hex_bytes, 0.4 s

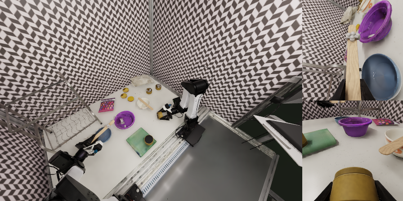R 76 731 445, -95 24 -21, -21 1 98, 62. L -352 631 225, 22 24 95, 43 85 -32, 19. Camera 765, 0 77 64, 100 0 0

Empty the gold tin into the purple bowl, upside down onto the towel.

B217DF8C199877E8FEC5D800800800800800800FFF
